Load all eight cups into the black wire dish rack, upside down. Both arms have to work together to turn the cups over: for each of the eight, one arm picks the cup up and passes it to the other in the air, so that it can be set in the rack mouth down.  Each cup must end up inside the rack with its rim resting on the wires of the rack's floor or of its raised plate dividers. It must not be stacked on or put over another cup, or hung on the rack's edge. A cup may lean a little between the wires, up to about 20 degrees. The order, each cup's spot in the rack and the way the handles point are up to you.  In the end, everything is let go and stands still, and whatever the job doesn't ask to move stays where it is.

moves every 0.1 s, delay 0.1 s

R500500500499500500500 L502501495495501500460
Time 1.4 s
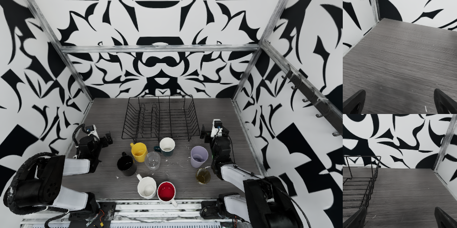C552 R555661360506514599600492495095 L391685360479541589597495525095

R500501499497500500500 L504502490490501500460
R498498499495498499500 L512484485488504501460
R496493498494495499500 L519465484489507503479
R494485497493491500500 L533449481490512506488
R493483495491488500500 L541448476488515508500
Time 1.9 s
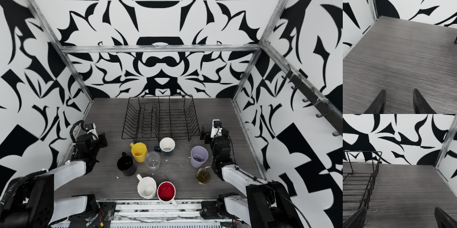C552 R554661359503520598600492498095 L397673356484545588598497520035

R494481489488484500500 L550461470485518510500
R492482484485481500500 L553471466484519512500
R492484477483478500500 L561493460481521513500
R490488473482475500500 L565507457481523514500
R491492468481474500500 L570516454481525516500
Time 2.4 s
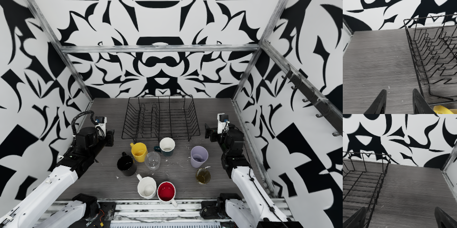C552 R556648354487530595598493516095 L425658346507554584599507486035

R490493466481474500500 L572517454482526516500
R490490465483475500500 L577513454483528516500
R489486465485476501500 L580511455484529516500
R491486469487479501500 L581511454484529515500
R492488474488481501500 L582511453484530515500
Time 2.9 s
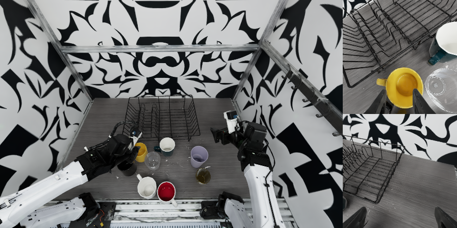C552 R558640344466546582592497540095 L465664324530576557575518436035

R493492481491485501500 L580511453484530515500
R495494486494489501500 L581511452483531514500
R494496489497493502500 L577511452483531514500
R495496492498495502500 L574511452483531514500
R495496495499496502500 L567511453484530514500
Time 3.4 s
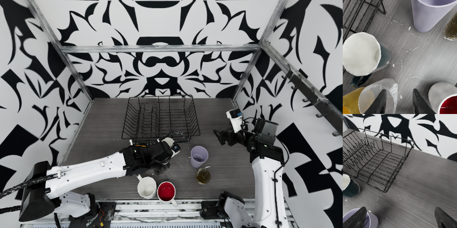C552 R558639341459551576588500548095 L498668309533589530545513411035

R496494497500497501500 L561511454484529515500
R497494498 L552510458485527514500
R497494498 L545510461486525514500
R498494499 L534509466488521513500
R499497499 L527508470490518512500
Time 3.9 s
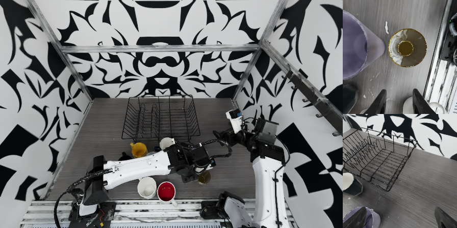C552 R557638340457551575587500550095 L527671297529595507513503401035

L517507477493513509500
L511506483495510506500
L500506488496506506500
L496504491497504505500
L493505492497503505500
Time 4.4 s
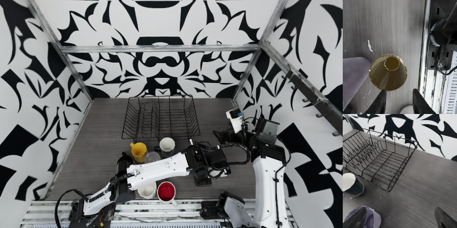C552 R557637340456551574586501550095 L535672292526596500503499400035

L493505493497503504500
L495504493498502503500
L496504494498502503500
L497504495498502502500
L498503496
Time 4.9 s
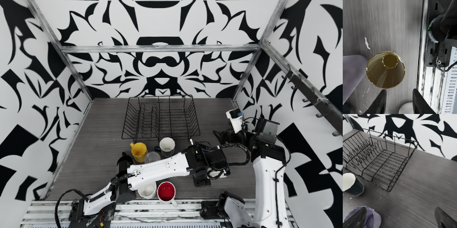C552 R557637340456551574587501550095 L534672291524597498501497400035

L499502498
L499502499
hold
L499502500
hold
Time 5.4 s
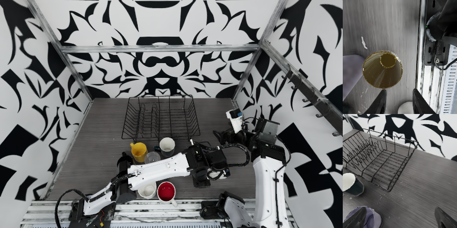C552 R557637340456551574587501550095 L533673291524597497500496400035

hold
hold
L501498500
L502497501
L502497501
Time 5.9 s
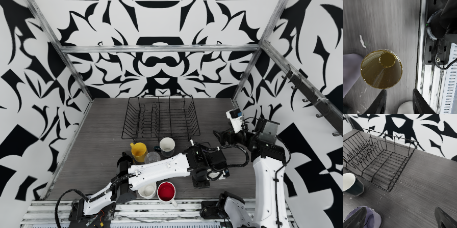C552 R557637340456551574587501550095 L533674291523597496500496400035

L501497501
L504503500
L507509500
L508515500
L508520499
L507526500
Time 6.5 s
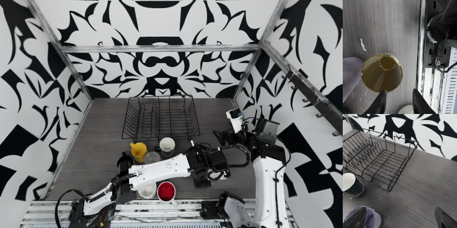C552 R557637340456551574587501550095 L535675291525597497500497400035

L507529500
L505523500
L505521500
L505519500
L505519500
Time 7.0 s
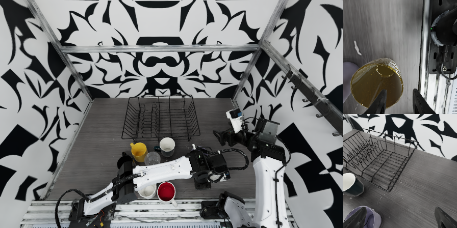C552 R557637340456551574587501550095 L537681290525597497499497400035

L503515500
L503516500
L502517500
L502518500
L501519499
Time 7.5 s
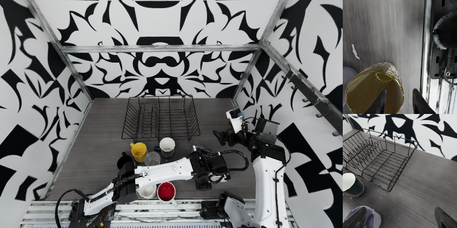C552 R557637340456551574587501550095 L538684290526597497499497400035

L501518499
L501515499
L500512500
L499510500
L499510500500498503500
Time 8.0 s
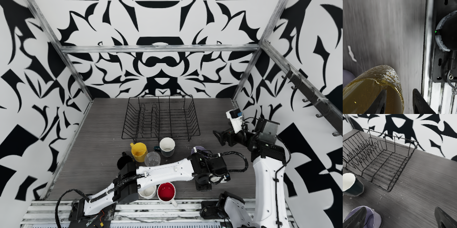C552 R557637340456551574587501550095 L539686290526597497499497400035

L498510500500498503500
L498509500500498503500
L499506501
L499502501
hold
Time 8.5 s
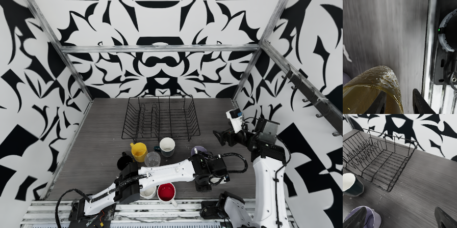C552 R557637340456551574587501550095 L538689290523597496500496400035

L500497502
L500497502
hold
hold
hold
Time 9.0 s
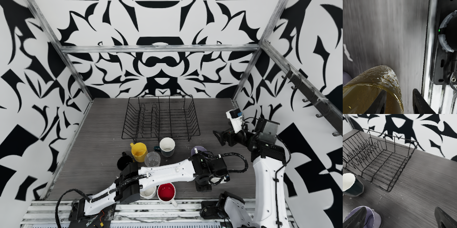C552 R557637340457551574587501550095 L538688290523597497501497400035

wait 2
L500501500500500499465
L500501500500500499465
L500501500500501500487
L499501500500500500495
L499501500500500500495
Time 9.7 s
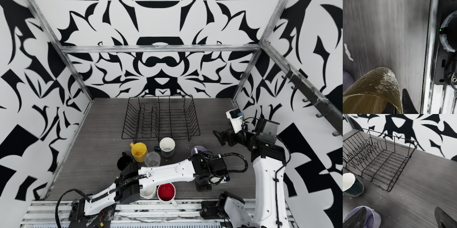C552 R557637340457551574587501550095 L538688290523597497501497400007

L499501500500500500495
L495494497499500502495
L490487494498499505495
L492470491495495502495
L497453489492491499495
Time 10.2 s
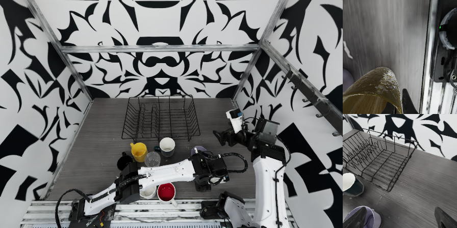C552 R557637340457551574587501550095 L537684290522598497503496400007

R499500499 L502442490488484491495
L502438490483479487495
R496494498498501506500 L485449494476472488495
R492486497496502510500 L478445499473467485495
R481473498494504520500 L468439510470460482495
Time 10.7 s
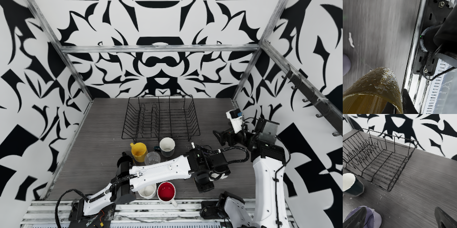C552 R557638340457551574587504548095 L532674286528595486527478406007

R470461498493504528500 L470433518469455479495
R456462497492505538500 L468433524466452478495
R447467496492505546500 L466435527464451478495
R440475494491507554500 L462437533463451478495
R437480494489508559500 L459437538463451478495
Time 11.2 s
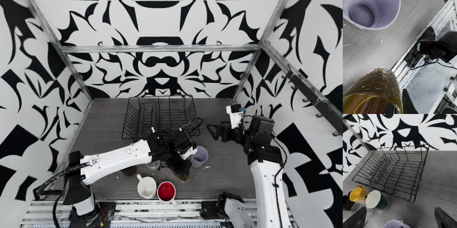C552 R541630339443538573580545540095 L512657297554581479568443455007

R436479495489509564500 L458436545463451478495
R438473497490512566500 L456437550464452478495
R442468496491512568500 L457440554466455479495
R445463495492512570500 L457444555468458480495
R453462496492513567500 L461448554471462481495
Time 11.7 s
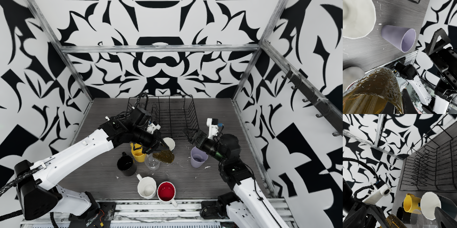C552 R506636330427505569524595518095 L489640324579561500557426537007

R458462496492513565500 L463451552474466482495
R465471499491512555500 L469453546479472484495
R472475499492511548500 L474451543485476485495
R483475499496509537500 L484458532491484487495
R489476498498507528500 L490469523493490490495
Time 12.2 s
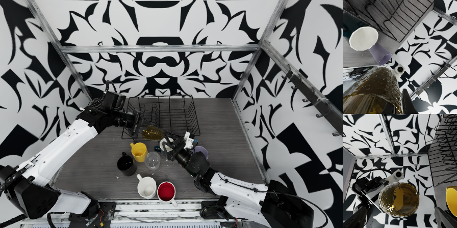C552 R486640328434488574481598499095 L476630343583553518527434570007

R498475499501505519500 L497478511496496493495
R502475500502504514500 L500479505499499494495
R503477501503503510500 L501480500501501494495
R501482500503502507500 L501480499502501495495
R499485500503501505500 L501480500502501495495
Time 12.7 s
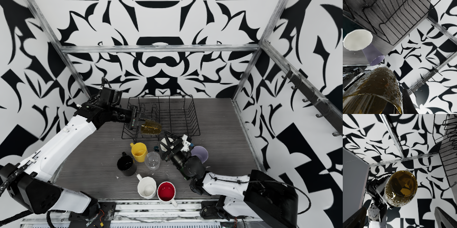C552 R487637328439481577470595500095 L475629345583552519523436573007

R497487499502500504500 L501481500503501495495
R497490499502500503500 L501483500503502496495
R498493499 L501488499502501497495
R499498500 L501491499
L500496499
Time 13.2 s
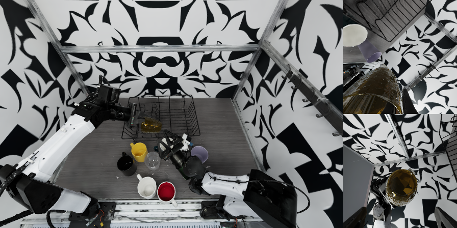C552 R486634328440477577466594502095 L476625345585549519522434572007

L500498500
L500498500
hold
hold
hold
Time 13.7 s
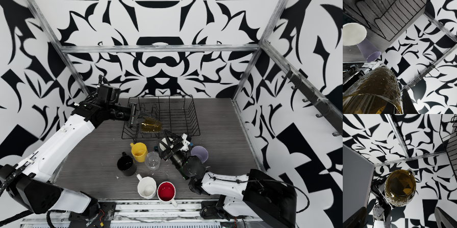C552 R486634328440477577466594502095 L476625345585548519521434572007

hold
R496498505499500501500
R492497510499499503500
R489496514499499503500
R489497514498498504500
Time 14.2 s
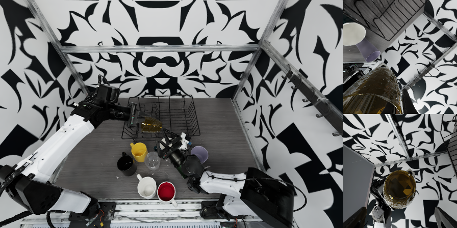C552 R483633330441476577465594502095 L476624345586548519521434572007

R490494515499498503500
R491493515499499503500
R491494514
R491498512
R493501511
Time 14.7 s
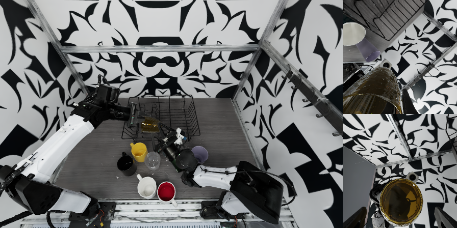C552 R479630336442474577462592502095 L476624345586548519521434572007

R495503508
R496504508
R495505508
R494505509498498498500
R494505509498498498500
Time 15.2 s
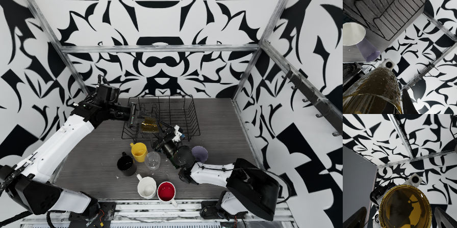C552 R477629338442473577461592503095 L476624345586548519521434572007

R495505508498498498500
R497506506498499498500
R498507504498499498500
R499508503498499498500
R499508503498499498500
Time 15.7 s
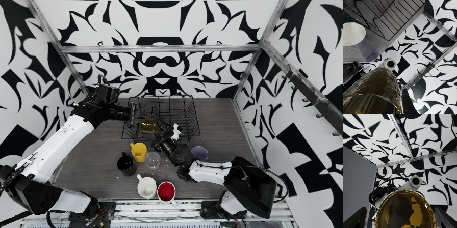C552 R476628339441473576461592503095 L476624345585548520521433572007

R499507503498499498500
R499506503
R499505502
R499503501
hold
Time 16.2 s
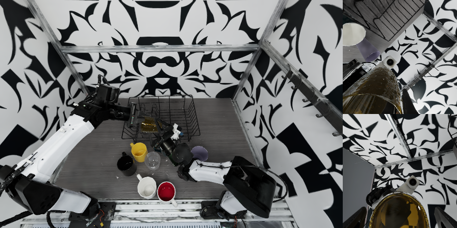C552 R476630340440475576463593501095 L476624345585548520521434572007

hold
hold
hold
R501499500500500501460
R501499500500500501460
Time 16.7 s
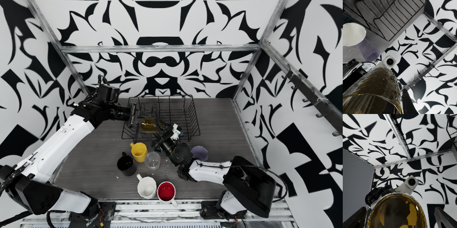C552 R476630340440476576463593500077 L475624345585548520521434572007

R501499500500500500466
R500500500500500500477
R500500499500500500477
R500500500500500500477
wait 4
L500499500500501500529
L500499500500501500529
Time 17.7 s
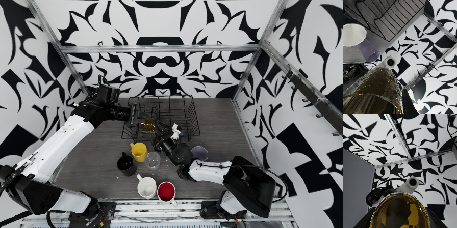C552 R476630340440475576462593500067 L475625345585549520521434572014

L500499500500501500520
R501498499
R501498499
R501498499
R505499498 L497500499
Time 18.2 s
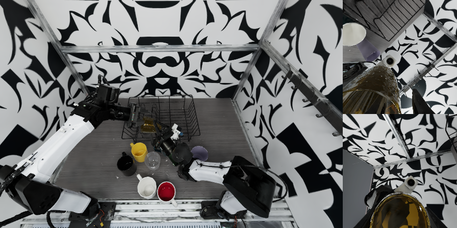C552 R476631340440476576463593500067 L476624345586548519521433571034

R509500498501499501490 L494501497499501501500
R511507500502497496490 L488501497
R511512501503495491490 L482499496498501502500
R506515509507492482490 L478503493499501506500
R501517516511489473490 L477508489499501510500
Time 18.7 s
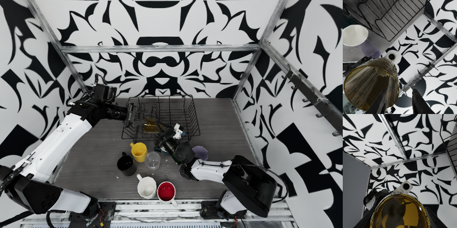C552 R480636344436482574473596500067 L470623345584550519523434571034

R500524529514487462490 L480521483498502517500
R497528539517485454490 L482531479497501523500
R497534549518483446490 L485542474497501529500
R498545553518482440490 L488551470497502534500
R501550555518481436490 L491557464497503537500
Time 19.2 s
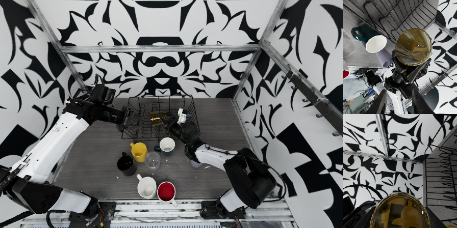C552 R483642365426504567521596517067 L467632339572568515539442571034

R504553556517480434490 L488562462496502540500
R506551556517481434490 L486564462496502541500
R509550556516481435490 L484563463496501541500
R510547551514483438490 L484561466496501540500
R512545549513485441490 L484560468496500539500
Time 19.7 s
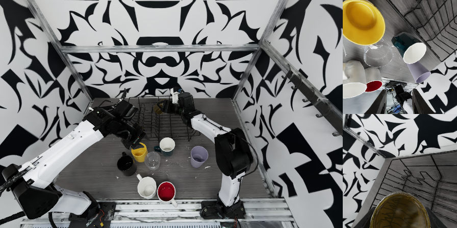C552 R484653394432543559572552546067 L469651322539592506567467566034

R513540542511488449490 L484555473496500535500
R513534537510490455490 L484550475497500532500
R510526526507493467490 L484538482498499526500
R507517519505495477490 L484529486499499521500
R505512507502497486490 L483520492499498516500
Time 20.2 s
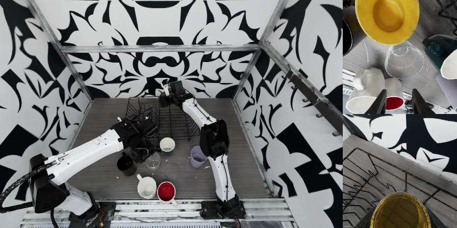C552 R485661411450562561580507559067 L471666314513599502577489563034

R503507502501498491490 L482514494499498512500
R502506498500499494490 L483512495499498511500
R501504499500500496490 L483511495499498510500
R500503500 L484511495499498510500
R500502500 L484511494499498510500
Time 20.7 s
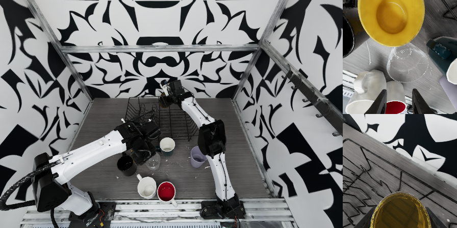C552 R487663412453564561580501560067 L469668313508600502577492564034

L487509495499499508500
L491506497499499506500
L495503499499499503500
L498501500
hold
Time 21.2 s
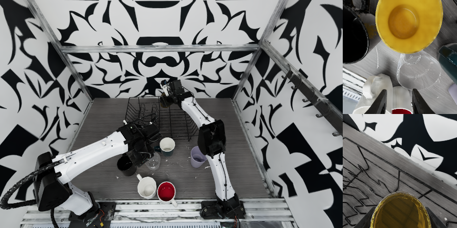C552 R487663412455565561580500560067 L466670312501600501576498565034

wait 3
R499507501 L500506500
R498515501 L500512501
R498522502501499500490 L500518501
R498530501 L502519502
R498530501 L505519504502501497500
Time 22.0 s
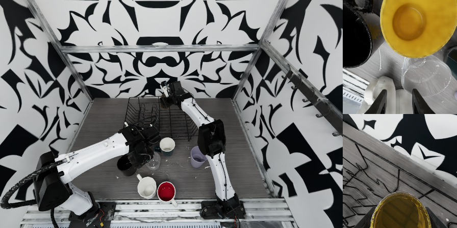C552 R487668412455566561580500560067 L464674311499600500576501565034

R497527502 L506518505502501497500
R497523503503500501490 L507516506502501497500
R497520503503500502490 L507515505502501497500
R498518502 L507513505502501497500
R498512502 L506508504502500497500
